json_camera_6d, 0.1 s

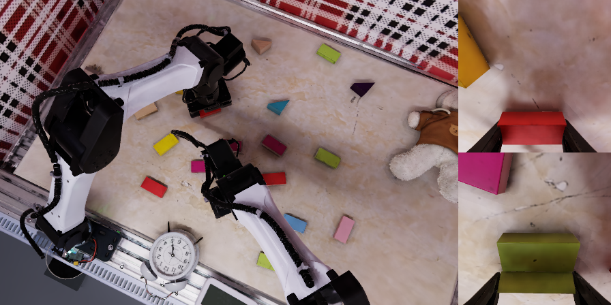R 14 112 740, -1 23 97, 93 -35 10, 73. L -54 -119 796, -1 23 97, 94 -34 9, 59. Camera 766, 1 -23 -97
{"right": {"position": [0.014, 0.112, 0.740], "rotation": [-0.367, -0.907, 0.206, 0.930, -0.354, 0.096], "gripper": 0.073}, "left": {"position": [-0.054, -0.119, 0.796], "rotation": [-0.347, -0.913, 0.212, 0.938, -0.335, 0.092], "gripper": 0.059}}

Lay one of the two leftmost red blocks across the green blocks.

{"right": {"position": [0.020, 0.100, 0.704], "rotation": [-0.360, -0.912, 0.197, 0.933, -0.348, 0.097], "gripper": 0.074}, "left": {"position": [-0.051, -0.123, 0.753], "rotation": [-0.309, -0.926, 0.215, 0.951, -0.299, 0.079], "gripper": 0.052}}
